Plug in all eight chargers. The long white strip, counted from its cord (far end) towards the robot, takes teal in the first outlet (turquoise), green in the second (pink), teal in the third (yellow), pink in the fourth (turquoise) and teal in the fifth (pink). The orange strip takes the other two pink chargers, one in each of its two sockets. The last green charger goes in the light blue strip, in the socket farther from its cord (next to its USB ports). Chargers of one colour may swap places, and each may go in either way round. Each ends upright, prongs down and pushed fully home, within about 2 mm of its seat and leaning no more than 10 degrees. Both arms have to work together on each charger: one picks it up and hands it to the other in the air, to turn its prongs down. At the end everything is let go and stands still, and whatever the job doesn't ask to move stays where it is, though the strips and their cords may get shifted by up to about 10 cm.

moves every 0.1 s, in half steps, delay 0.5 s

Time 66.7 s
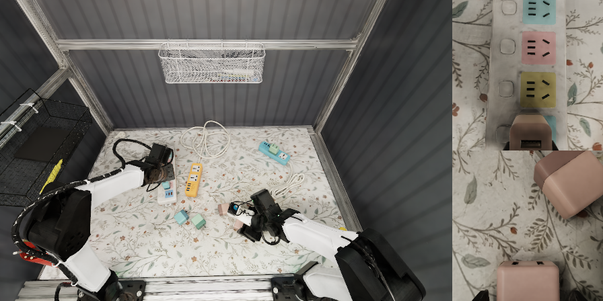C551 R513695318450584521538500592060 L432684368489585552598499522026

L498506496
L499506497
L499506497
L499506497
L498506496
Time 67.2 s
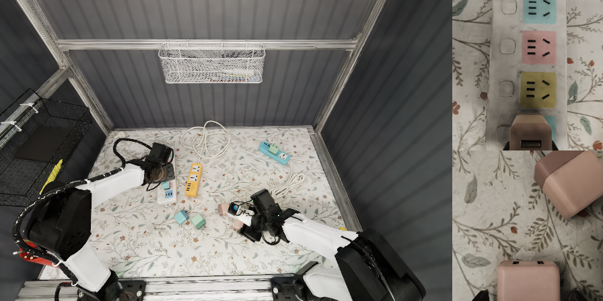C551 R513695317450584520538500592060 L432684368489586551598500522026

R500500500500500500466 L497506498497498501520
R500500500500500500466 L498506496497498501520
R500500500500500500482 L499504497499500502515
R500500500500500500487 L501492505
R500500500500500500487 L501484510508500498500
R500500500500500500487 L501484510508500498500
R499486502 L502476508505500499517
R497472501501500503490 L503466506505500499517
R484446511503498511490 L502444504505500499510
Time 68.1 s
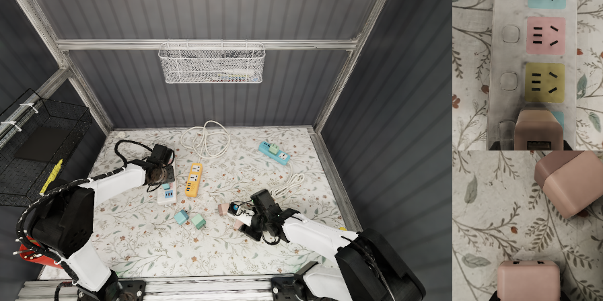C551 R513695317450584520538500592039 L432687366488587547597501523044

R471420525505496519490 L502418501
R443402553512494539490 L508400498508502495500
R424400566515492553490 L512394491504504493500
R414408575516492563490 L536406470500510484500
R402410584518490568490 L558418453495516474500
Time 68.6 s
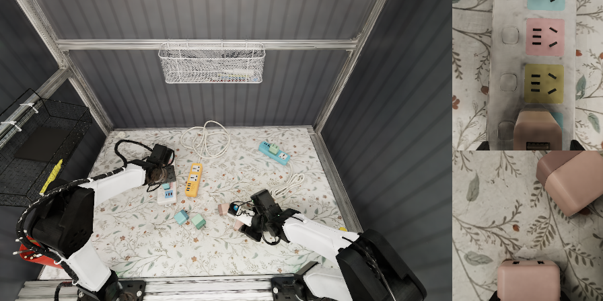C551 R514695316451585519538501593039 L432686367488587547597501523060

R394404593522490573490 L585426432490526457500
R392390601526490578490 L603424424489532447500
R391380603531490581490 L615418419490534438500
R393374602532492584490 L623418417489536436500
R401374597532492579490 L621424418490536438500
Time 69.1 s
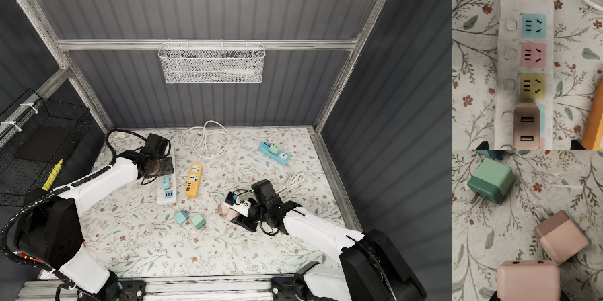C551 R504684323433572518533508594039 L434671366492586551598497521061

R409372588531492577490 L613428423489536440500
R429380569531492565490 L590442437491528453500
R445392549530494552490 L569456450492522463500
R469412528524496538490 L544470468495514474500
R483430520520498526490 L527478481499510483500
